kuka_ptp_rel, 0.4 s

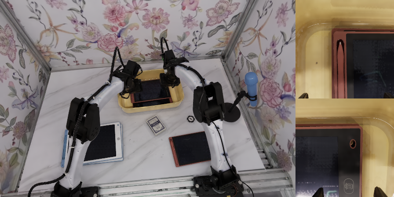R joints 16 139 122 -55 -1 13, 524 -156 50, 30 9 -95, 4 -100 -8, 49. L joints -30 138 119 -45 -9 -33, 505 42 59, 45 -7 -89, 5 -99 11, 76. Camera -84 -14 847, 55 -3 -84, -8 -100 -2

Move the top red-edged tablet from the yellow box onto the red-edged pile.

R: PTP_REL {A1 0.21, A2 0.36, A3 -1.91, A4 2.28, A5 0.04, A6 0.22}
R: GRIP(50.2)
L: PTP_REL {A1 0.10, A2 -0.21, A3 -0.05, A4 0.22, A5 0.15, A6 -0.06}
L: GRIP(77.0)
